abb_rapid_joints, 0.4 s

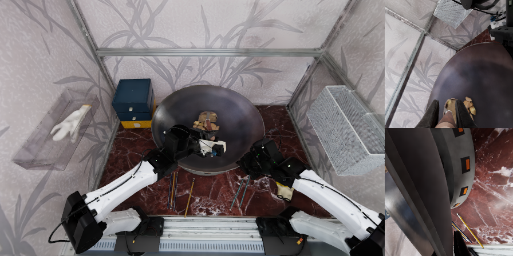R joints 34 59 44 -37 -9 94, 226 -126 163, 43 46 -77, -71 -36 -61, 6. L joints -44 69 56 1 11 60, 269 -9 323, 55 -81 -22, -54 -14 -83, 19. Camera -117 70 881, 60 1 -80, 1 -100 -1
T_ROB_R: MoveAbsJ [33.9,59.0,44.4,-37.3,-9.0,94.4], vmax, fine, tool0;
T_ROB_R: g_MoveTo 5.7;
T_ROB_L: MoveAbsJ [-43.6,68.8,55.6,1.1,10.6,60.2], vmax, fine, tool0;
T_ROB_L: g_MoveTo 19.0;

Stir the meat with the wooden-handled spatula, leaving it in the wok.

T_ROB_R: g_MoveTo 0.0;
T_ROB_L: MoveAbsJ [-39.5,71.8,59.0,2.0,14.6,62.1], vmax, fine, tool0;
T_ROB_L: g_MoveTo 0.0;
